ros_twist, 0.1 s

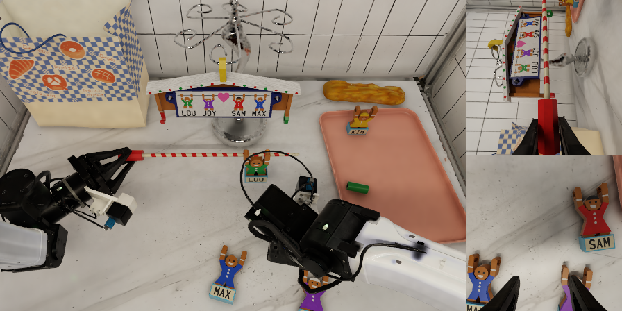R 219 -117 93, 35 -4 -93, -17 -99 -2, 53. L 374 206 154, 67 -74 0, -4 -4 -100, 20. Camera 4 5 714, 56 -1 -83, -1 -100 1

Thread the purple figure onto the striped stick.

right_twist: {linear: {x: -0.079, y: -0.048, z: -0.040}, angular: {x: 0.11, y: 0.60, z: -0.11}}
right_gripper: {position: 0.057}
left_twist: {linear: {x: 0.000, y: 0.000, z: 0.000}, angular: {x: 0.00, y: 0.00, z: 0.00}}
left_gripper: {position: 0.000}
